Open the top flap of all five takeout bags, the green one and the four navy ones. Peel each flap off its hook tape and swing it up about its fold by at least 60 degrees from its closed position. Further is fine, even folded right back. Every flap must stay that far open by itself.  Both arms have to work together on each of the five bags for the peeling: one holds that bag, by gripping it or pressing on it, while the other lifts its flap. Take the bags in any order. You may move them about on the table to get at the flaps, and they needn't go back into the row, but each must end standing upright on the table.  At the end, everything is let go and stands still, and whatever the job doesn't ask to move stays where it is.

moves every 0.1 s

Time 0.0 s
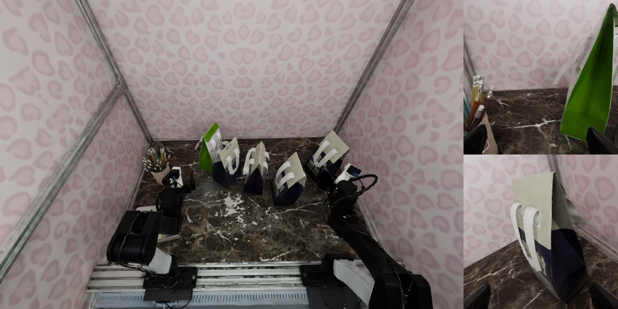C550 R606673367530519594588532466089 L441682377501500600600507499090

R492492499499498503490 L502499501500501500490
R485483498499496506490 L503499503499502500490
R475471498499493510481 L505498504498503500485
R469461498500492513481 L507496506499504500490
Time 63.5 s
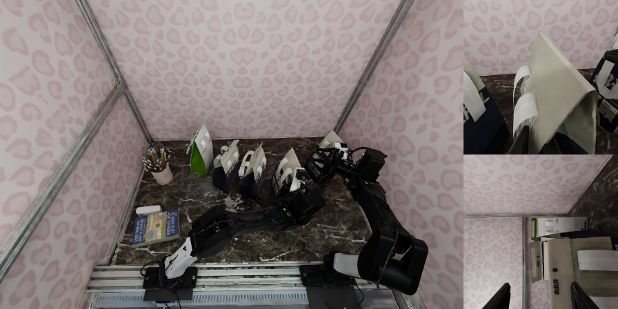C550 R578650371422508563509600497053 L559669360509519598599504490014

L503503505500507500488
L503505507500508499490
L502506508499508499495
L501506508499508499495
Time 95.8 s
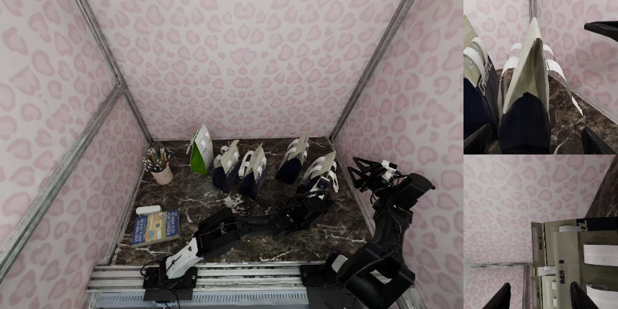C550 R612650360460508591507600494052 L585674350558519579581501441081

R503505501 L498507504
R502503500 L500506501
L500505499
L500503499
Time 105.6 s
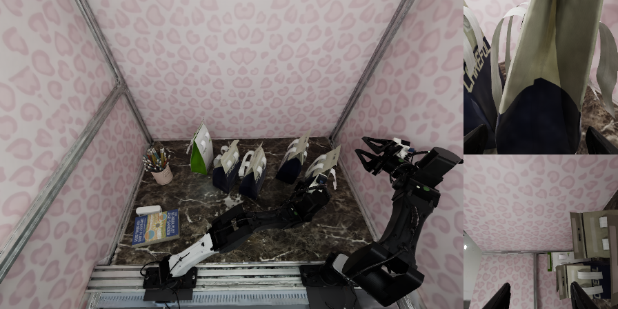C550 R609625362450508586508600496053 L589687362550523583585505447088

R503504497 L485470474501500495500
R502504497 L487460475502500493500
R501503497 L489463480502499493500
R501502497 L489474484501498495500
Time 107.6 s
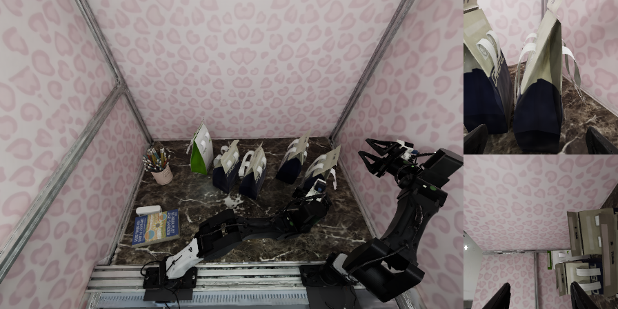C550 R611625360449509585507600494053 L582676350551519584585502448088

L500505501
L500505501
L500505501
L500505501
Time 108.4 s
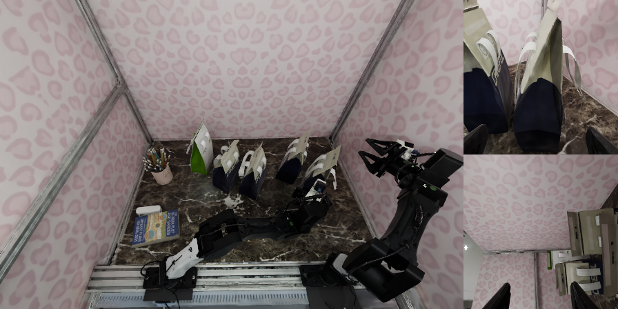C550 R611625360449509585507600494053 L582677350551519584585502448088

L500504501
L501503500
L501503500
L501503500
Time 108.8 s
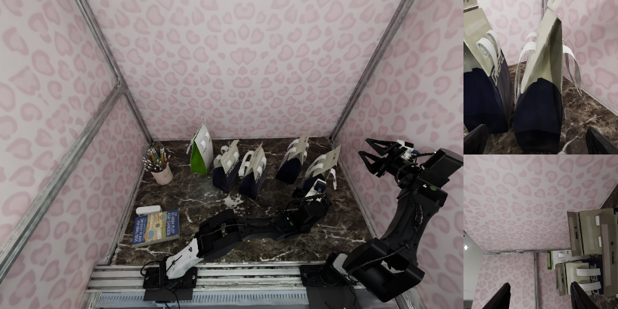C550 R611625360449509585507600494053 L582677350551519584585502448088

L501503500
L501503500
L501503500
L500503500
L501503500
done
